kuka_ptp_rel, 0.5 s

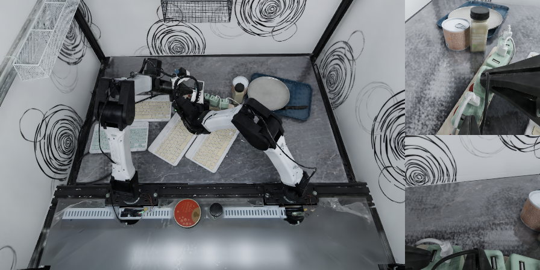R joints 53 131 83 15 65 32, 423 32 92, 94 -24 -24, -24 -97 1, 6. L joints -12 124 83 -15 64 55, 442 86 88, 11 -90 -42, -99 -12 1, 0. Camera -168 28 854, 45 0 -89, -1 -100 -1

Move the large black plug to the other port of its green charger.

R: PTP_REL {A1 0.26, A2 -0.40, A3 0.54, A4 -1.70, A5 -0.37, A6 0.90}
R: GRIP(20.9)
L: PTP_REL {A1 2.10, A2 -2.33, A3 1.37, A4 -6.07, A5 2.02, A6 4.10}
